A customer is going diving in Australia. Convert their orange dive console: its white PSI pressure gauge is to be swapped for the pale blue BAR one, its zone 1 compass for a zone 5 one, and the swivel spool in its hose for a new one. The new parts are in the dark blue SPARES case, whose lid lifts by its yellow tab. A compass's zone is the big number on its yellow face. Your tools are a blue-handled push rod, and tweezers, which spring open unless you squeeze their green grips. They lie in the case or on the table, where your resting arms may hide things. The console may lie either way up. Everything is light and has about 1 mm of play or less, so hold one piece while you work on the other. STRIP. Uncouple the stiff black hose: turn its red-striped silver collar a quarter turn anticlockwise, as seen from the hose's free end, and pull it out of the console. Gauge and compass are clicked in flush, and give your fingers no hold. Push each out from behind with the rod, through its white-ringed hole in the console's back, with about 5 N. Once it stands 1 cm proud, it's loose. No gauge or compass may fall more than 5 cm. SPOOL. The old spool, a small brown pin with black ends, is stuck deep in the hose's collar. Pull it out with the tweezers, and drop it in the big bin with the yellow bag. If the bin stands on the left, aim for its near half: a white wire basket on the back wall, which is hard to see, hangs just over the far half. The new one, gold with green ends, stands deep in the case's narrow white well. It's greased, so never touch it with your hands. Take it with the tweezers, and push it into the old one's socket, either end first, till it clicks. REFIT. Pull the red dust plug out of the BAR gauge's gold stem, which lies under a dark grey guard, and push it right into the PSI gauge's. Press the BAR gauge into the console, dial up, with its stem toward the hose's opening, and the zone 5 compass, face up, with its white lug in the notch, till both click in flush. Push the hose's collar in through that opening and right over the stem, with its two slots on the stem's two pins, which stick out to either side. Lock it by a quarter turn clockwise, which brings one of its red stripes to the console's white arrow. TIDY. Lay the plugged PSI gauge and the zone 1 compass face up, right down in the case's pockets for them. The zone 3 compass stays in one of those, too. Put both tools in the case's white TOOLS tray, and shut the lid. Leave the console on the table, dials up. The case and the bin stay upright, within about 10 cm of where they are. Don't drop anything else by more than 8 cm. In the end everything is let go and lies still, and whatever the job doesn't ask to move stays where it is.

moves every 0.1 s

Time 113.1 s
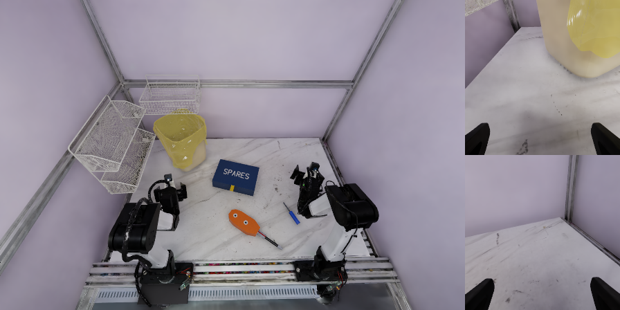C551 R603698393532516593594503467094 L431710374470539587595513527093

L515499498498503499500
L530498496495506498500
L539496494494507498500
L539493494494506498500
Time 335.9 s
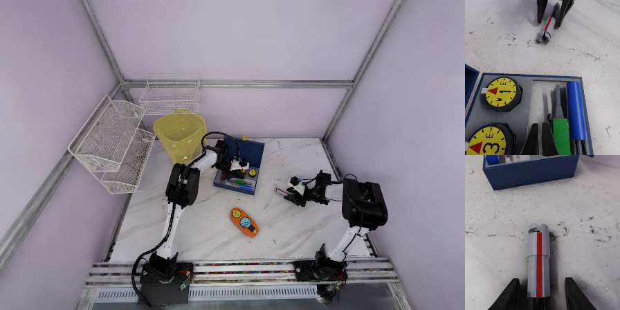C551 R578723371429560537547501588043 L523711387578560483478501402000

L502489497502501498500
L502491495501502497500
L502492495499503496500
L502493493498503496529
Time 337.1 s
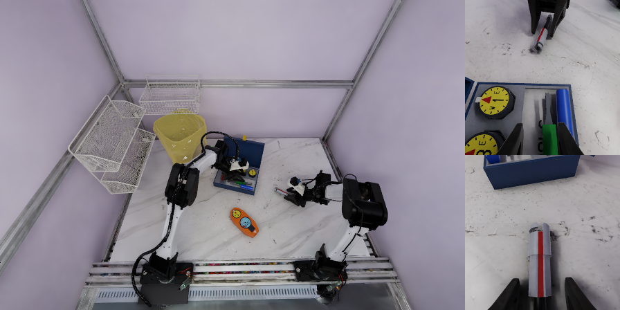C551 R578724371429560537546501589043 L524708384581555480476500403028

hold
hold
hold
hold
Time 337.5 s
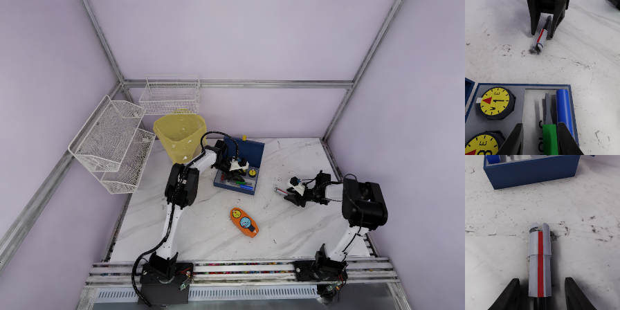C551 R578724371429560537546501589043 L523708384581555480475500403028

R499499500500500500460 L495503500500499500500
R499499500500500500460 L490506500500497500500
R500499500500500500479 L485509499500496499500
R500499501500500500481 L483509498501495499500
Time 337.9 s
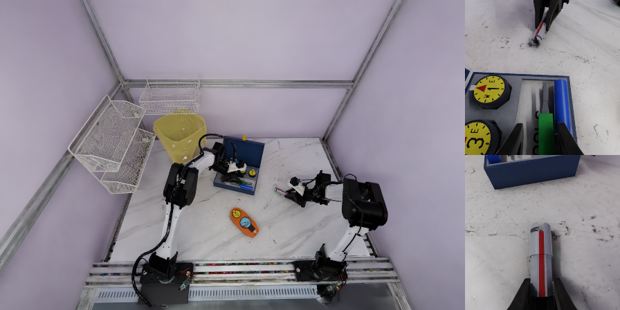C551 R577724370429560536546501589020 L520712383581555480478498403028

R500499501500500500481 L490504500503496499500
R500499501500500500481 L497500502503498499500
L502501503
L502504501
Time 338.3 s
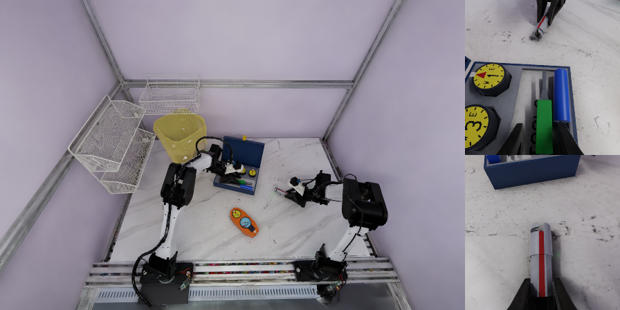C551 R577724370429560536546501589020 L518713384582554483480501402028

L502504500
L502505498
L502505499
L502505501
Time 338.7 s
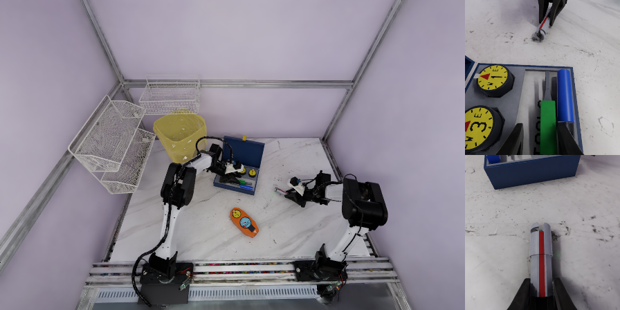C551 R577724370429560536546501589020 L518713384583554484480502402028

L502502502
L503500504
L503500505497500502500
L503503505496500502500
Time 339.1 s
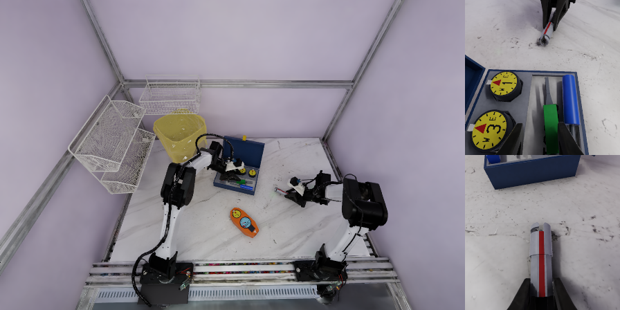C551 R577724370429560536546501589020 L519709387583554486480505402028

L502508504495500502500
L502513503494499503500
L502515503494499503500
L502514504495500503500
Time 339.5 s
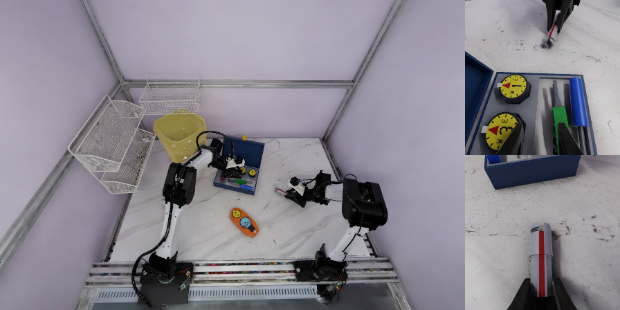C551 R577724370429561536546502589020 L520708390583554485480505402028

L501514502495500502500
L501515499495500502500
L501510496495500502500
L502505496496500502500
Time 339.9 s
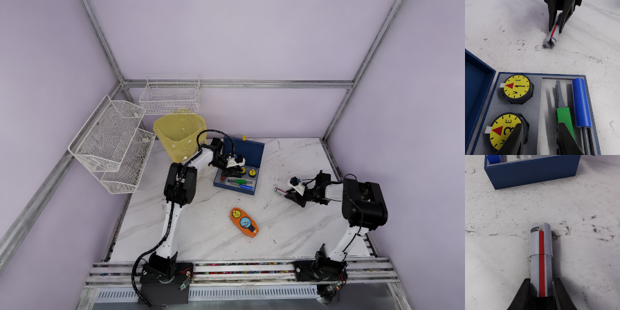C551 R577724370429560536546502589020 L520708390583554485480504402028

L504501496496499502500
L505503493496500502500
L506504491497500502500
L506504489497500502500
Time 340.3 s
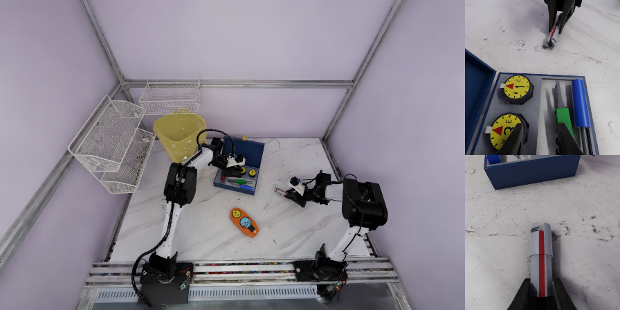C551 R577724370429560536546502589020 L520708390583554484480502402028

L507504487497500502500
L507501487
L506497491
L505493496
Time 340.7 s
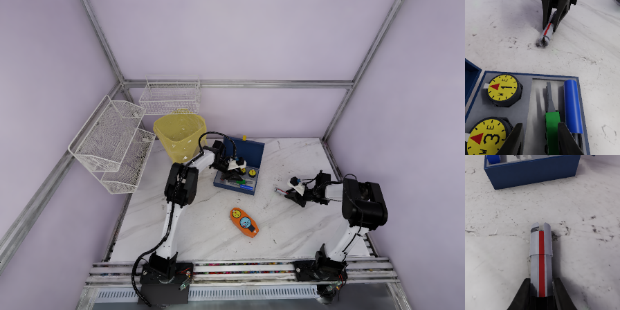C551 R577724370429560536546502589020 L521710387582554482479499402028

L503493498
L503495498
L503495497
L503495497
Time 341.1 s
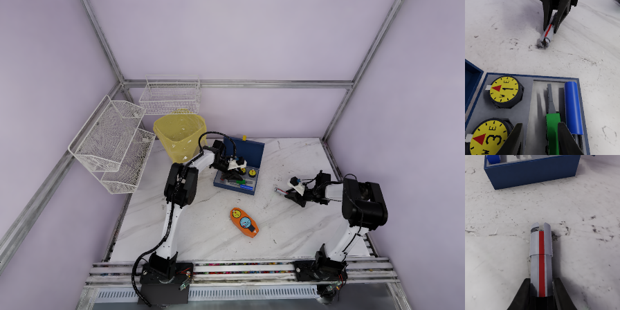C551 R577724370429560536546502589020 L522709387582554483480499402028

L502496498
L501498499
hold
L499504500
